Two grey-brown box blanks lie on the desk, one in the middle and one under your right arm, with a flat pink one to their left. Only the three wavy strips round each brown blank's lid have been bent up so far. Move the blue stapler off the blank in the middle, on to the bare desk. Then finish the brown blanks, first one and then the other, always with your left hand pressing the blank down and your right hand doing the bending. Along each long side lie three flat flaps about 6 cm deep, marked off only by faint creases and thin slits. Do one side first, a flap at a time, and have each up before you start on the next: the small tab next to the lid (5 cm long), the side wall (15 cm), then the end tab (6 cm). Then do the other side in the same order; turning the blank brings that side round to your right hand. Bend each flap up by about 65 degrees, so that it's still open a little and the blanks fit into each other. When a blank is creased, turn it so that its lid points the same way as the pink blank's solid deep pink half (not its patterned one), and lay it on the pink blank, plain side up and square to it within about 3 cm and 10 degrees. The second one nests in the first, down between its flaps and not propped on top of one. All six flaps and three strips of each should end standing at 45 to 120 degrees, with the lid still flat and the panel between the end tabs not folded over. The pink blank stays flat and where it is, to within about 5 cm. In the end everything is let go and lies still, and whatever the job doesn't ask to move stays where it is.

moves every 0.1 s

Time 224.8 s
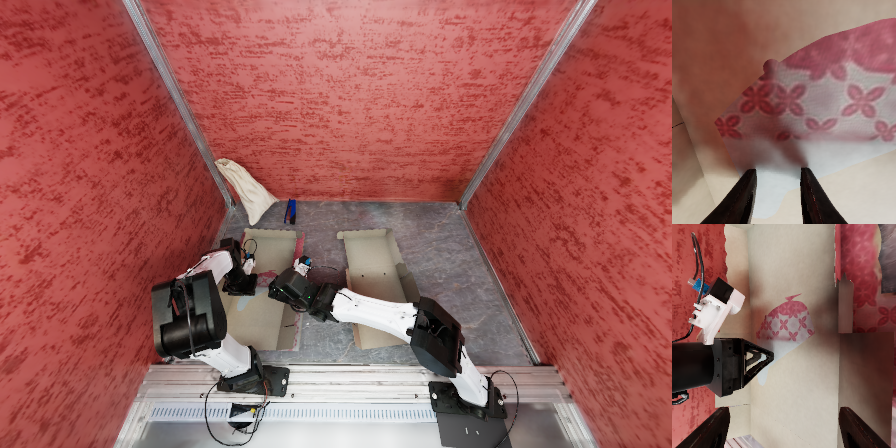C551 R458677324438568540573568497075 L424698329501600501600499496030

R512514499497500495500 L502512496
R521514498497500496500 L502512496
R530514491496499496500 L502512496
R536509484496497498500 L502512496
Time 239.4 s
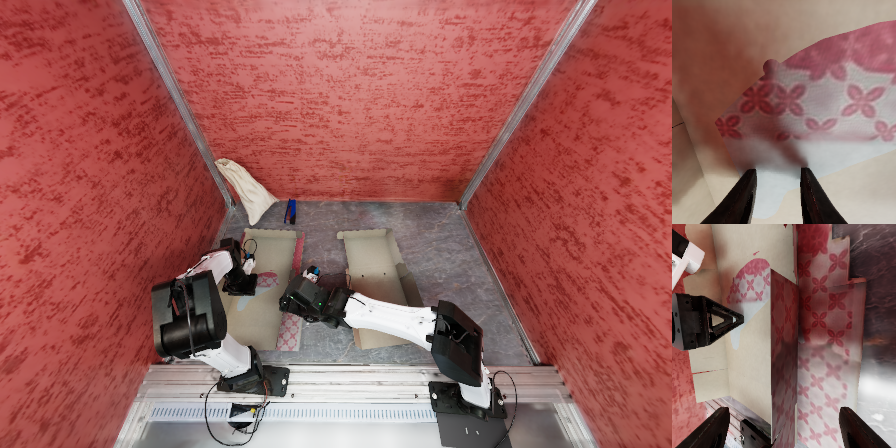C551 R468679313442577526579561494075 L424698329501600501600499496030

R504496503 L502512496
R502495503 L502512496
R500496502 L502512496
R499498500 L502512496
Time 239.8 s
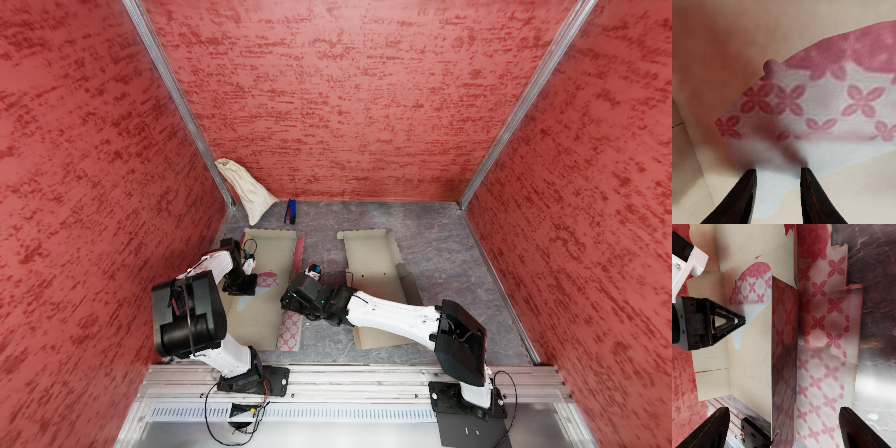C551 R469678313441577525578562495075 L424698329501600501600499496030

L502512496
L502512496
L502512497
R506499501500500500466 L502510497
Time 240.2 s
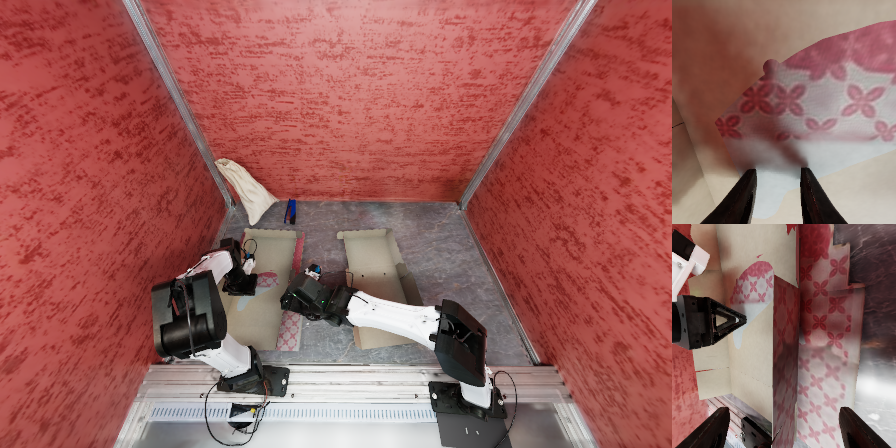C551 R469678313441576525578562495075 L424698329501600501600499496030

R512497503500500500466 L502509497
R525493508500500499483 L502499499
R533488514 L503489501
R531488514500499499500 L504485502
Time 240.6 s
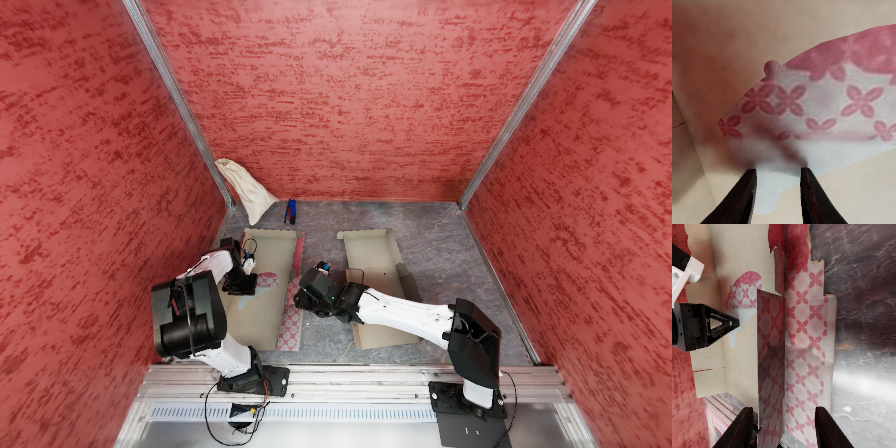C551 R477676316441577525578562495042 L424697329501600501600499496030

R532491514 L507474505
R534496512499496497500 L511467505
R540501511498496495500 L515460505
R532501509498496495500 L514465502
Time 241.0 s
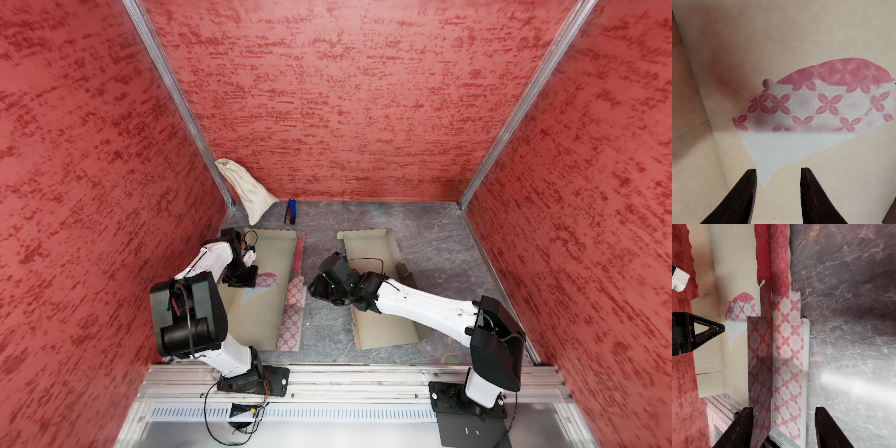C551 R486673321441576526578562496042 L425690333501600502600499495030

R532501509499496495500 L519466501501497499515
R534503510498495494500 L525467500501496498515
R540505512497495494500 L530464504502496498508
R533504510497496495500 L524469503503496498500
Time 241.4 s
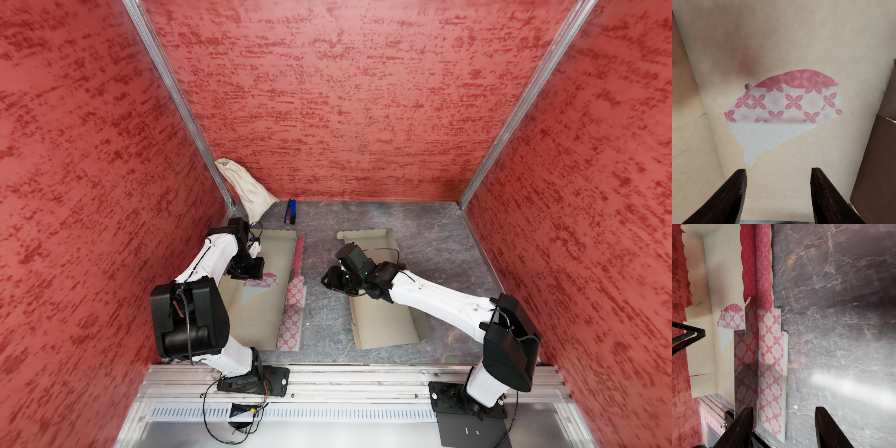C551 R498671328443578525580560498042 L433680336501600503600499495045

R533505509498496495500 L527472504503495497500
R534506508497495494500 L532475504502495497500
R538506511497495494500 L539474509503495497500
R532506509497496495500 L533479507503495497500
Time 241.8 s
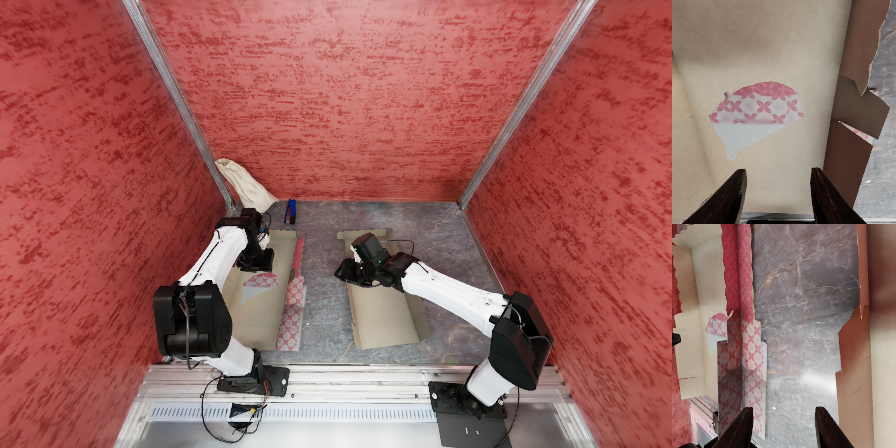C551 R509671334445580524582557499042 L443672340502600507600498496045

R532506510497495495500 L532486507502494497500
R532506509497494495500 L534490507501494497500
R536506512497494495500 L539490511501494497500
R530504511497495496500 L534492510501495497500
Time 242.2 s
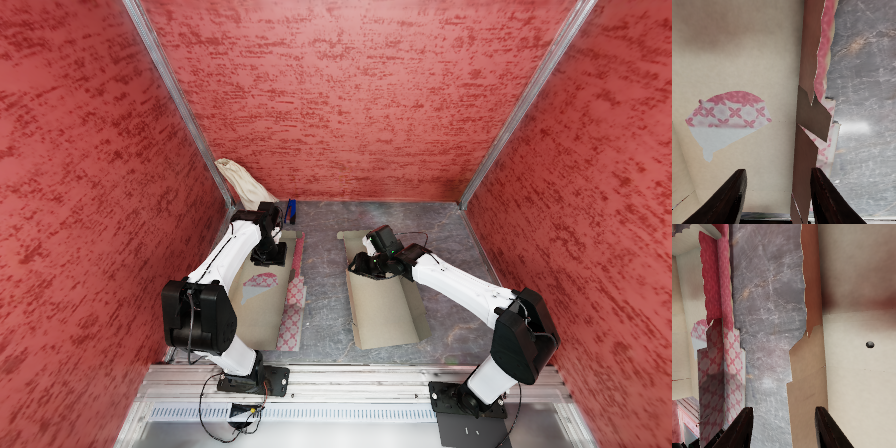C551 R521672340448582522585553500042 L454669343503600509600497497045

R529503512497495497500 L533494510502494497500
R527502513497494497500 L534496511502493497500
R530503517497494497500 L539497514502493497500
R526507514497495497500 L534497512502495498500
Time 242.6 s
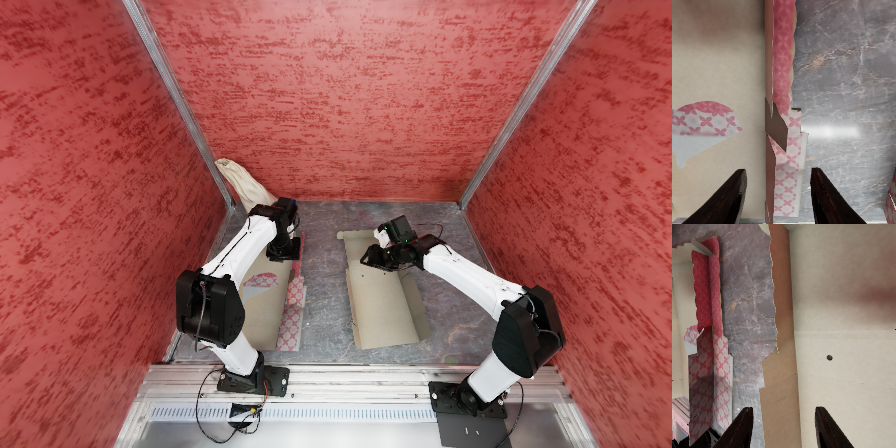C551 R531670346449583523585552503042 L466668347505599510600495500045

R527514514495495496500 L533499512503494498500
R528518512494495495500 L534501513503494498500
R531517517494494495500 L540501517504494497500
R526515513495495496500 L534502516504495498500
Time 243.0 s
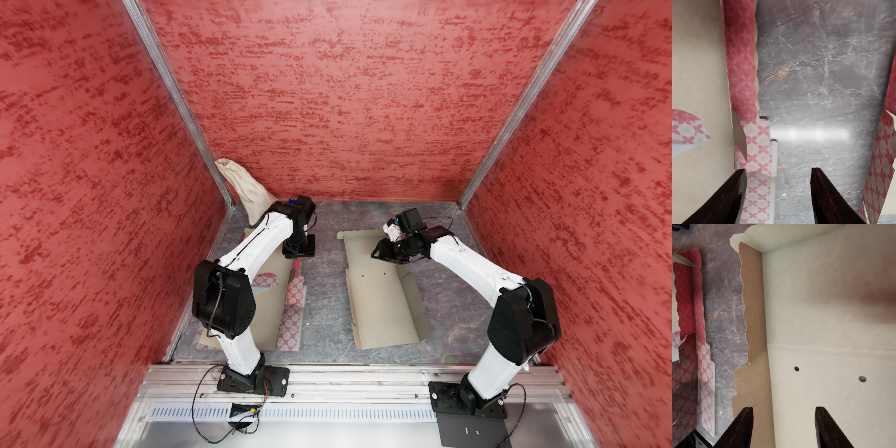C551 R542672353452585522587548505042 L478669350507599511600493502045

R526516513495495497500 L533504516505495498500
R527518512494495497500 L533505517505494498500
R530519516494495497500 L539507520506494498500
R526518513494496497500 L533506517505495498500
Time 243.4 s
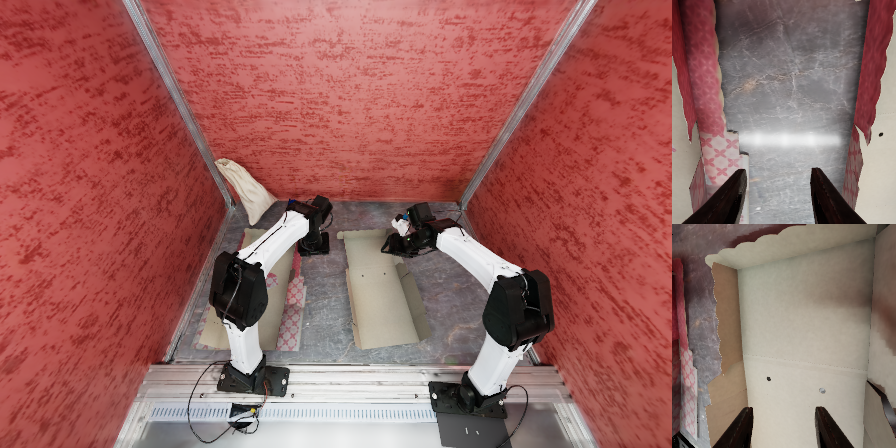C551 R552674359454586521589545507042 L489672354508599514600492504045

R525521511494496497500 L532509516505495498500
R524524511493495498500 L532511517505495499500
R527527514493495499500 L537513520506495499500
R522525510493496499500 L531512517505496499500
